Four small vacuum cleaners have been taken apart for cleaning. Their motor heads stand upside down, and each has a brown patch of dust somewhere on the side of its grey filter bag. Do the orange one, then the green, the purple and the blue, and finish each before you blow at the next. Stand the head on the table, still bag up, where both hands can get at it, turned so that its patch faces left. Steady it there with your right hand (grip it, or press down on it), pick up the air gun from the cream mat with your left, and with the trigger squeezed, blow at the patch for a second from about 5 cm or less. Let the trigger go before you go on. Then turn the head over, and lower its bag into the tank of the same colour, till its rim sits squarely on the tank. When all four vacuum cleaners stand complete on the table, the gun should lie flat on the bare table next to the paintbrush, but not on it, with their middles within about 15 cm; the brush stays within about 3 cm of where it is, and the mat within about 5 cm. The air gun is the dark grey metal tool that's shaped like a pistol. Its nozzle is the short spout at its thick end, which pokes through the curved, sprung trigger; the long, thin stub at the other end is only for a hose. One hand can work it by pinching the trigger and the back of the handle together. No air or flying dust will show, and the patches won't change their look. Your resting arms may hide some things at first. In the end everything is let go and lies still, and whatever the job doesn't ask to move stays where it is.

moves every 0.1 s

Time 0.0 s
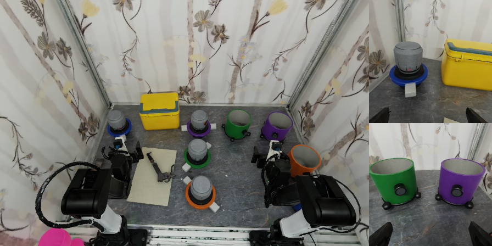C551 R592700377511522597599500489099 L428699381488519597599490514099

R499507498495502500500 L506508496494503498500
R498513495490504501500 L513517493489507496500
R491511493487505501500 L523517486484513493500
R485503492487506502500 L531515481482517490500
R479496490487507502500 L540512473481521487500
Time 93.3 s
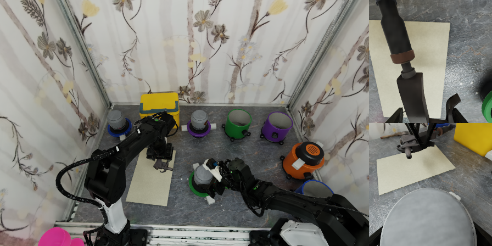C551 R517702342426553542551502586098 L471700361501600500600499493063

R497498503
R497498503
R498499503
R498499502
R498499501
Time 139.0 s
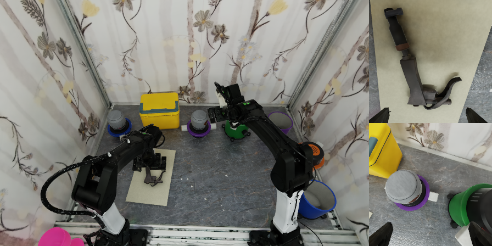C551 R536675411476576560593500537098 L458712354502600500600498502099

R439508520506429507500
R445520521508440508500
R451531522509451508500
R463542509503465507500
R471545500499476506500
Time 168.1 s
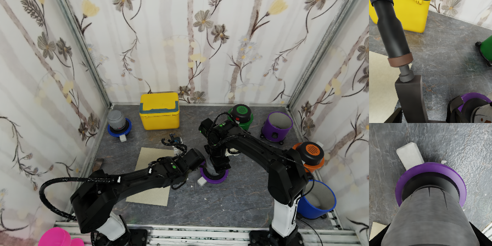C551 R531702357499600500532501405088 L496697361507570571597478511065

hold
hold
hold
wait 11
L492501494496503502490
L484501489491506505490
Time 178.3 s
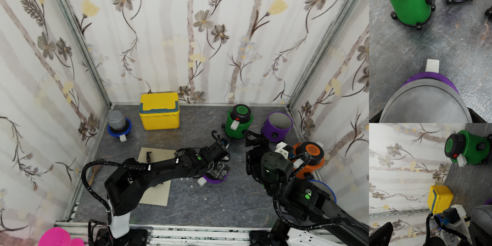C551 R553647350484528595518595475098 L532701357539581544576499434099

L500500501499500500471
L500500500499500500484
L500500499499500500483
L500500499499501500483
hold
L502490502501500499490
L503480504503500497490
L509456507505500492490
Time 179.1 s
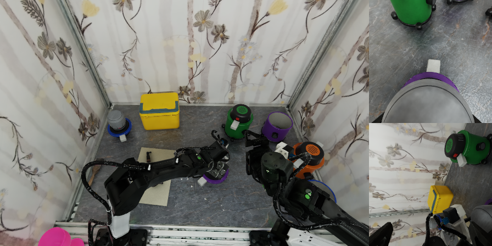C551 R553647350484528595518595475098 L532701357539581543575499434088

L516431510508500486490
L523419515502500476490
L526413520495500467490
L521422522487499464490
L516433521482499464490
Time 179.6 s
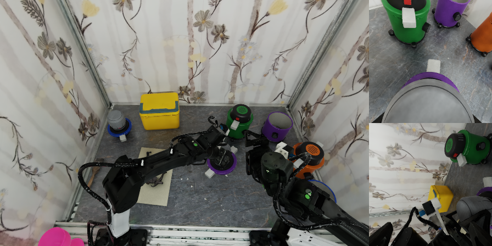C551 R553647350484528595518595475098 L537686364555575537574477437088

L516442516479500464490
L518449513477502463490
L520452513477503461490
L521452515478503458490
L517452515479503458490
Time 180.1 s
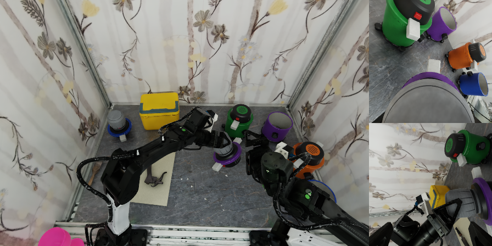C551 R553647350484528595518595475098 L537680373578560519561434456088

L514453513480504459490
L511458509480505462490
L509461508481505464490
L507461506483506467490
L505459505485507469490
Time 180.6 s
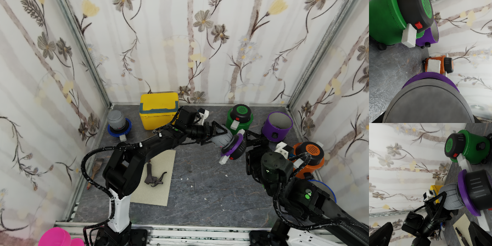C551 R553647350484528595518595475098 L537678379594534509535408483088

R496498501504500503500 L504457505487507471490
R493496502508500505500 L502457504488507472490
R487505502512499507500 L500460503489507475490
R482509501516498509500 L498462502489507477490
R481515500517498508500 L497465502491506480490
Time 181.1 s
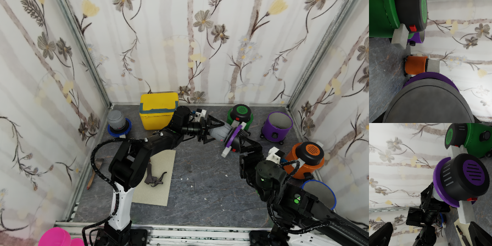C551 R548653350480523595515597480098 L538676384599513503513401503088

R481512500517499509500 L497467501493505482490
R484507500515499509500 L497470500496505485490
R487505500513500508500 L497472500498504487490
R491504500510500505500 L497474499500503489490
R494502500507501503500 L497475500502502491490
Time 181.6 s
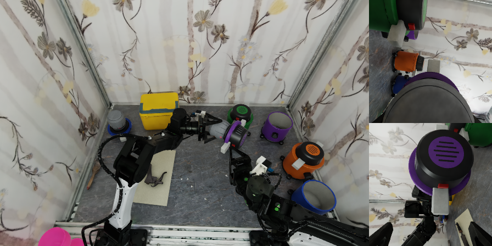C551 R541667349474511596513599492098 L537675386600501499501402517088

R498494500506501502500 L498474499504501492490
R500490501505502502500 L498475499505501493490
R502491501504502502500 L499475499506500494490
R502494501503502501500 L499477499506500495490
R502496500 L499477500506500495490
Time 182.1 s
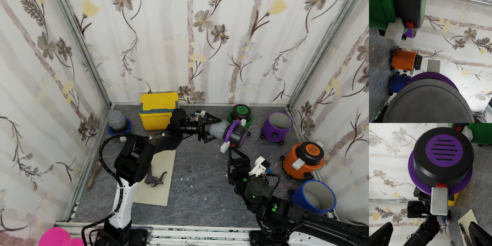C551 R540666349474507596510599495098 L537674385600499498499402519088

R501497500 L499477500506500495490
R501498500 L499478500506500495490
L499480500505500496490
L499483500504500497490
L499487500503500498490
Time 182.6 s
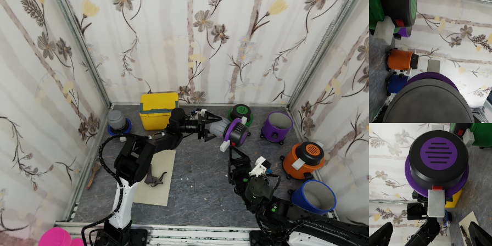C551 R541665349475506597510599496098 L537671385600496497496401516088

L499491499
L499493499
L500494499
L500495499
L500495499
L500495499
L500495499
L500496499
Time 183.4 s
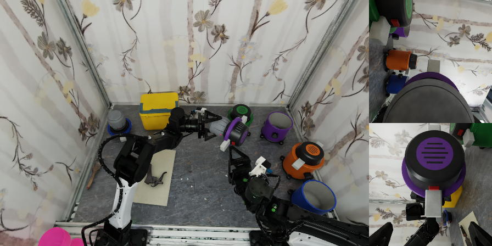C551 R541665349475506597510599497098 L537669385600495497495401514088

hold
hold
L500502501
L500503501
L500502501
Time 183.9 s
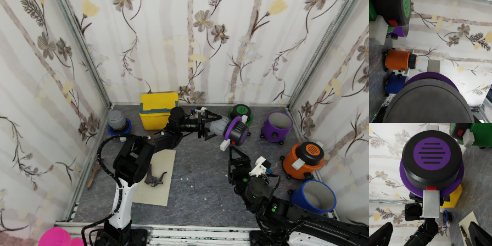C551 R541665349475506597510599497098 L536668385600495497495401514088

hold
hold
R495498504500498501482
R490497509500496502482
R488498519500497502490
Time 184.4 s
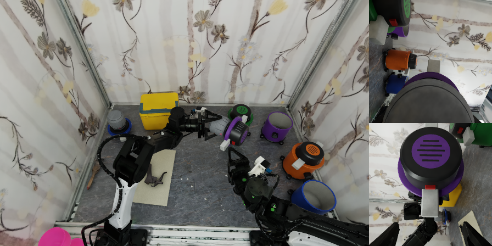C551 R540667350474507596512599496081 L536669385600495497495401514088

R488497529
R490491530502499504500
R490483526503499506500
R492477519505499507500
R494479516504499506500
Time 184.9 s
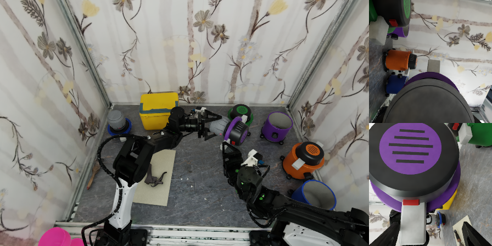C551 R537671359475512596515599492081 L536669385600495497495401514088

R496482511504499505500
R497482507504499505500
R498482505504500505500
R498483505504500504500
R499484505503500504500
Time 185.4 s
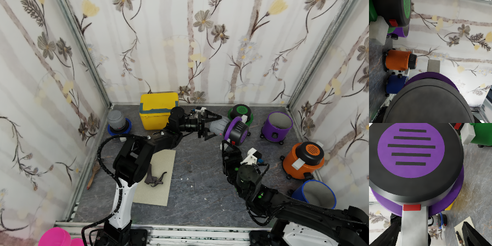C551 R537671360474511596514599492081 L536669385600495497495401514088

R499484504503500504500
R499486504503500503500
R499491502
R500496501
hold
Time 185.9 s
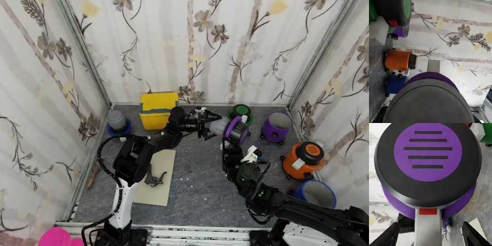C551 R536667361474507596511599495081 L536669385600495497495401514088

hold
hold
R500500500500500500460
R500500500500500500460
R500500500500500500460
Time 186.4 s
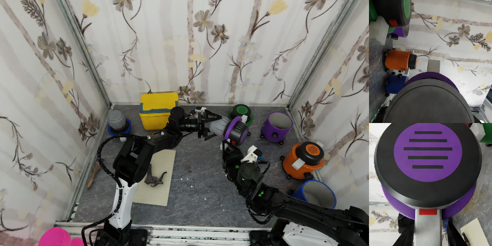C551 R536667361474507596510599495037 L536669385600495497496401514088

R500500500500500500470
R500500500500500500480
R500502500499500499483
R500502500499500499483
R500502500499500499483
R500502500
hold
R500502500
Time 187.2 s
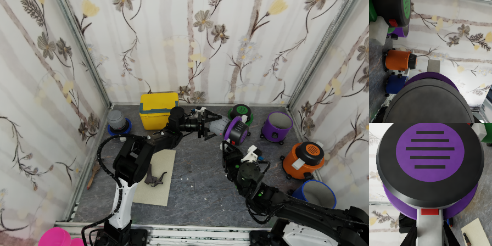C551 R536666361474507596510599496030 L536668385600495497495401514088

R500502500
R501502500
R501502500
R501502499
R501502499
R501503499
R501493500502501501490 L501510499498500501514
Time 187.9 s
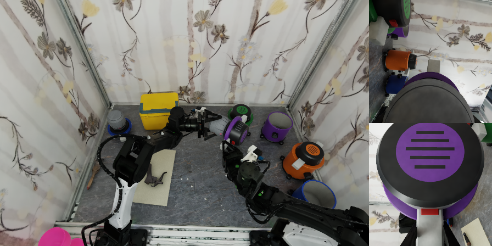C551 R536666362474507596510599495030 L536668386600495497495401514088

R501483500505501503490 L501519499496500503512
R501473500508501506490 L501527499494501505511
R501461500512501509490 L501536499491501507500
R501460500512501509490 L501536498491501507500
R501459499512501509490 L501537498491501507500
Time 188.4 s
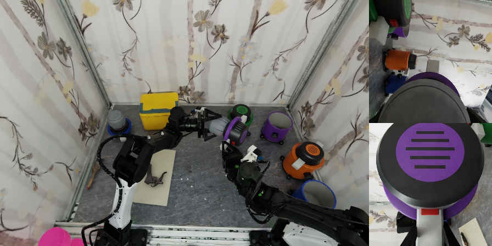C551 R536667362474508596512599495030 L536668386600495497495401515099

R501458499512501510490 L493537502491503506500
R502457499513501511490 L484537507491504506500
R502457499513501511490 L464544523491503507500
R502457499513501512490 L447549538492501509500
R502457500513501512490 L439546537495497511500
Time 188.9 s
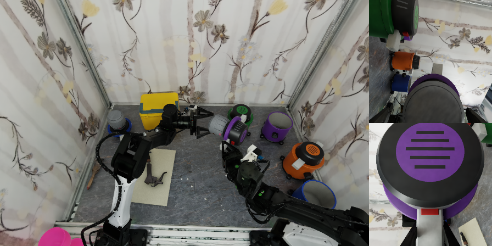C551 R536666361473508596513599496030 L525672394600498498498401515099

R503457500513502512490 L438544529497495514500
R503459500512502512490 L447537512500495515500
R503460500512502511490 L455527499504497515500
R503460500511502511490 L457516491507498515500
R503463499511502510490 L456513489509498516500
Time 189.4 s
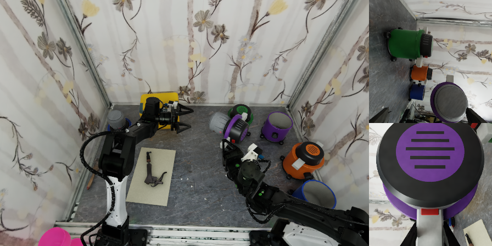C551 R536662362474503596510600499030 L504678403599512510512401507099

R503469499509501509490 L450518492508496518500
R502479499507500507490 L446521494508495520500
R500489499504500504490 L443520495508495523500
R499494499502499502490 L442517494510497525500
R501503502498500497490 L436516493511498528500
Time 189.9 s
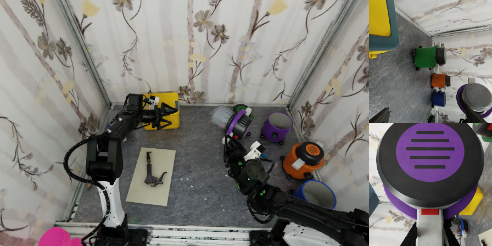C551 R537656362475495597503600506030 L481678407591532525535407492099

R503510504494500492490 L432516491511499530500
R510511507491502488490 L425517490510501534500
R517511510488504484490 L421517490509502536500
R521511512486505482490 L418517492509504538500
R522513512484505480490 L417524492506505539500
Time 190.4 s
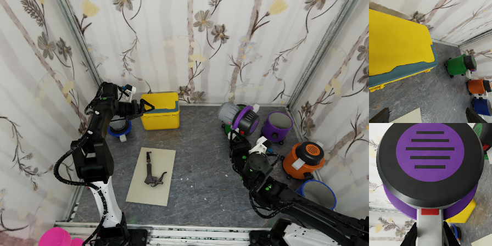C551 R544652366483502599513599500030 L449672413569557544571435473099

R523517511481504479490 L416531494503506540500
R524520510479504478490 L415537495500506540500
R526520510478504477490 L415538498499506540500
R527521509477504477490 L414535500499506540500
R529523510475504476490 L430540504499505532500
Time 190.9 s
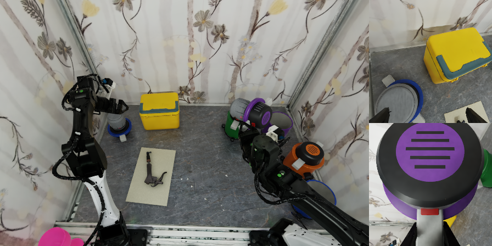C551 R553649371493519598530594484030 L417672418537575555592479467099

R530526511472504476490 L445547507498504524500
R532528511470504476490 L472555501493504513500
R534527510469504476490 L491558497490504505500
R537527511468503476490 L501551494489503501500
R540527511466502475490 L503539494491503499500
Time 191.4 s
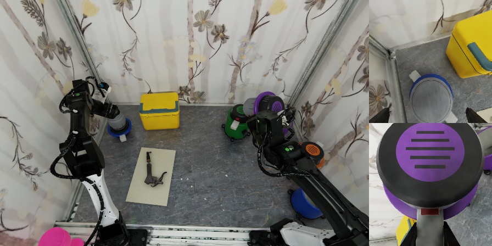C551 R568649380511545588551574456030 L403679421521579558594500466099

R545527514465501475490 L504530494492503499500
R547527515463500475490 L505528494492503498500
R550527517463498476490 L506528493492503498500
R550527517463497478490 L506527493492503498500
R550528516465496480490 L505526493492502498500
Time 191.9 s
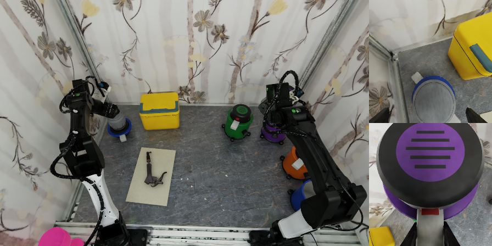C551 R588650394529566569565540435030 L403679422520578559594502466099

R549527515466495482490 L505526492492502498500
R544528512469495485490 L505525492492502498500
R540528510472495487490 L506524492492502498500
R532528505476496490490 L506525492492502497500
R526527502479497493490 L506525491492502497500
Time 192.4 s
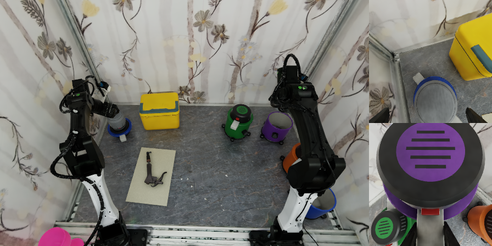C551 R604653405539575554573511432030 L402679422519578560594503467099

R519524499484499496490 L506525491492502497500
R514521497487500497490 L507526491491503497500
R509519493489501499490 L507526490491503497500
R505517492491502500490 L507525490491502497500
R504516491492503500490 L506523492492502497500
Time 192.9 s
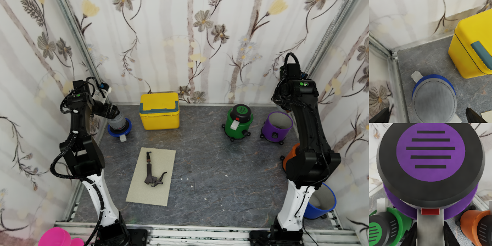C551 R608655407540577550575504434030 L403682421520580557594501466099

R504516491492503501490 L504517494494501497500
R504516492493503501490 L502509497497501498500
R504516492493503501490 L502501499
R503516493494503501490 L502497500
R502513495495503501490 L502497501
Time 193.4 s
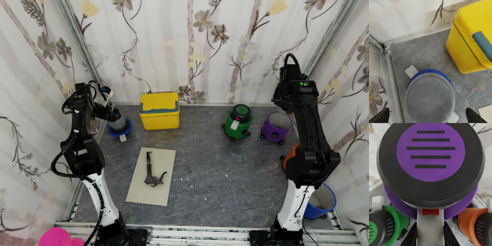C551 R608657405540579547575501434030 L403686420522582553594498465099

R502510496497503500490 L501497501
R501507497498502500490 L500497501
R501503498 L500497501
L500497501
R501498500 L500497501
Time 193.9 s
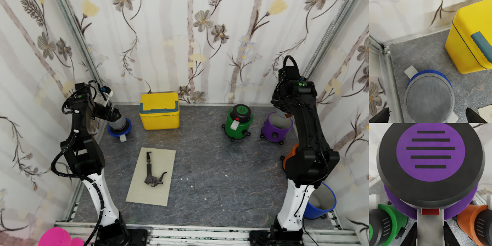C551 R608659405540580544574500432030 L403686420522582553594497465099

R501498500 L499497501
R501498500 L499497501
R501498500 L500497501
R501498500 L500497501
L499498501
L499497501
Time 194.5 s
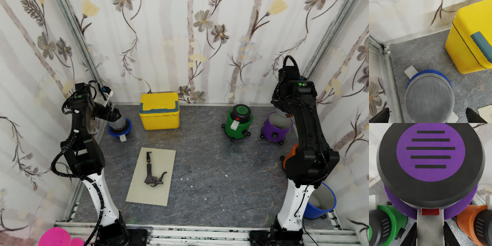C551 R608659404541580544573500432030 L403686420522582553594497465099

L499497501
L500498501
R500500503502500500490 L499503507503500501500
R500502505 L499508513506500502500
R499508506503500500490 L500523513504500501500
R499511506505500500490 L503537509501500500500
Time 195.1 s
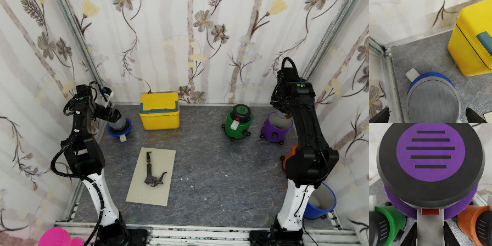C551 R609664405541580543573499432030 L403689422522580555593499464099

R498516504505499501490 L505535508
R497511503507499501490 L505532508499500500500
R497505505510499501490 L504525507
R497504507511499501490 L502523505
R497509508510499501490 L501520501
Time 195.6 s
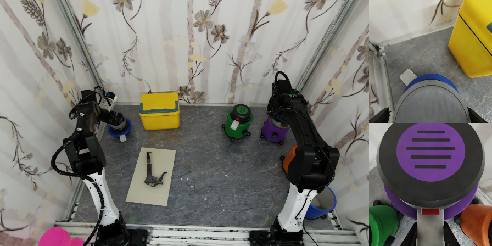C551 R609678404541582541573497432030 L404697423523580556593500463099

R497513509509499501490 L501517500497498499500
R497517507508499501490 L501514500497498499500
R497516506507499501490 L501513500497498499500
R497510505507499501490 L501513500497499500500
R496503507508499501490 L501513500
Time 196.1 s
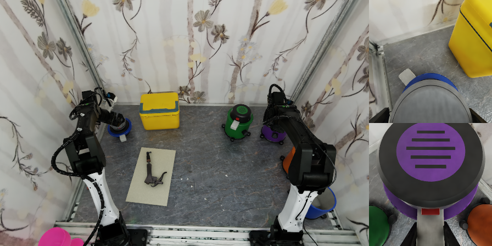C551 R609692403541582539573496432030 L404698423523580556593499464099

R496498507508499501490 L501511500
R496496506507499501490 L500507500
R497494505507499501490 L499503499
R497495504506499501490
R497496503505499501490
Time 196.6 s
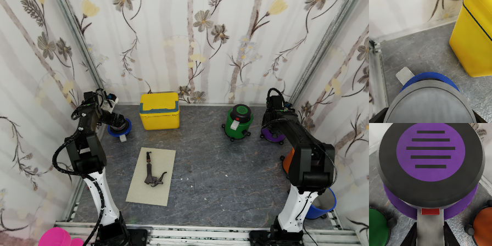C551 R609696404542580542573498432030 L405700424522581554593498464099

R497498503504499501490
R497500502503499501490
R497502501
R497502500
R497503498
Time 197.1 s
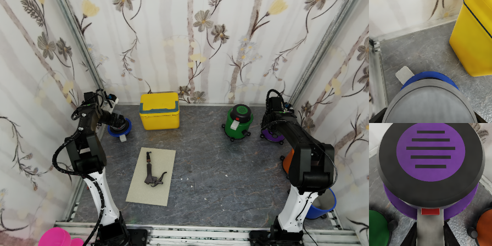C551 R609696405542579544573500432030 L405701423522581554593498464099

R497503499
R498502499
R498502499
R498502499
R498502499
R498502499
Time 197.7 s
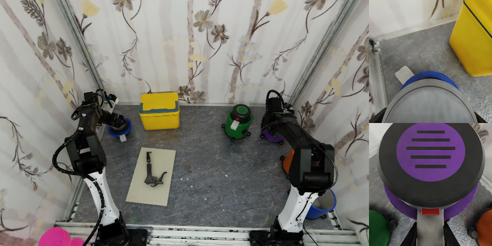C551 R609697405542579545573500432030 L405701423522581554593498464099

R498502499
R498501500
R498501500
R498501500
R498501500
R498501500
R498501500
R496506497497499502540 L500499500501500500471
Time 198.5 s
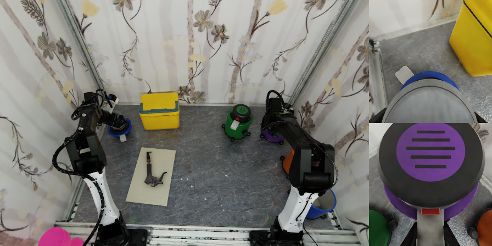C551 R609697405542579545573501432036 L405701423522581554593498464093

R495511494495499503540 L500499500501500500471
R495516491493499503540 L500498501501500500484
R495520488491499503531 L500498501500500500483
R496520487490499502524 L500498501500500500483
R497519487490500502509
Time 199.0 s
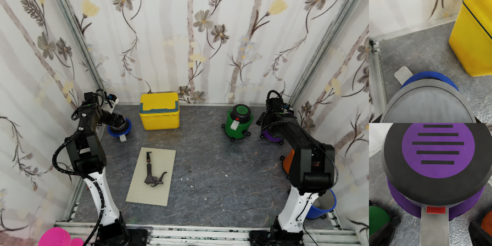C551 R607697405538581546574503433098 L405701423523581554593498464088

R497513481489501500500 L501488502502500499490
R496508476488502499500 L502477503504501499490
R491485478494501498500 L502455506508500500490
R487461483501501496500 L502432508511500500490
R487454481507500495500 L508428498506497504490
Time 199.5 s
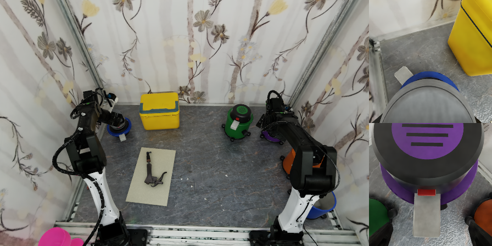C551 R606697400537583541574500433098 L405699423523582553593497465088

R488458479511499494500 L513429487499493508490
R494477477507499494500 L524447470489490510490
R499496479502500494500 L533463459482488510490
R500503490499501495500 L539476453478485509490
R500504495498501495500 L539484450476481509490
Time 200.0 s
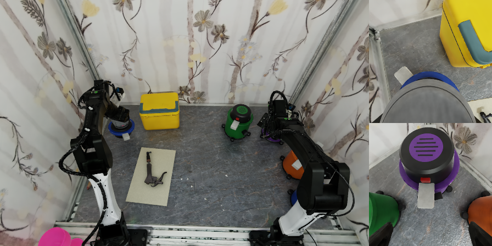C551 R603685394539576552575507434098 L415687416510591541596502472088

R499500497499501495500 L546485459480477508490
R500499497499501496500 L553486469485475508490
R500500497499501496500 L562486480493473506490
R500499496498501496500 L567492487499472504490
R500499496498501496500 L566497485503471503490
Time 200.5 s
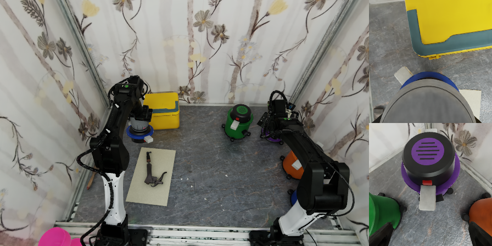C551 R603684395539575554575508434098 L446682405496596526600506495088

R500499496498501496500 L563497483507470503490
R500498496499501496500 L559495479511470503490
R500497496499501496500 L558489477515470502490
R500497497499501496500 L557479476521470500490
R501497496499501496500 L557470477526471499490
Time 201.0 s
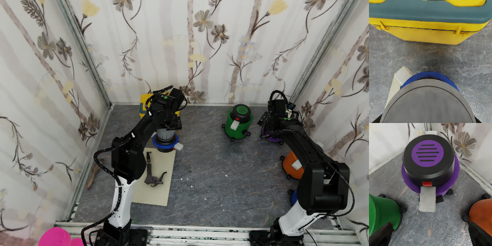C551 R603684396540574554575508434098 L477688395484594529597510521088

R501496496499501496500 L555468477530472498490
R500496496499501496500 L554470477531472497490
R501495496499501496500 L554477475531474496490
R501495497500501496500 L554481475531475495490
R501495497500501496500 L543501480523482497490
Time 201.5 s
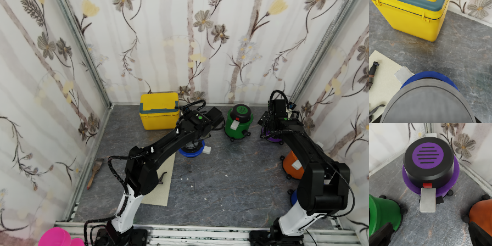C551 R604683396540573555575509434098 L506684380481584551591495542088

R501494497500501496500 L533520485514488499490
R501495497499501495500 L513532494506492503490
R501496496499501495500 L496535501502493506490
R501496497499501496500 L489527504502495507490
R501495497499501496500 L490519504502497506490
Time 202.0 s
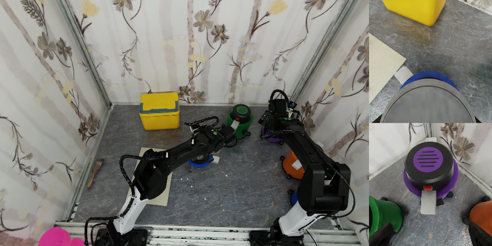C551 R604682396541572556574509434098 L513697374478583551588495547088

R501495497499501496500 L492512505503497505490
R501494497500501496500 L493509505502498505490
R501494497500501496500 L493508505502498505490
R500495497499501496500 L492508504502498506490
R500497496499501496500 L491507503501498506490
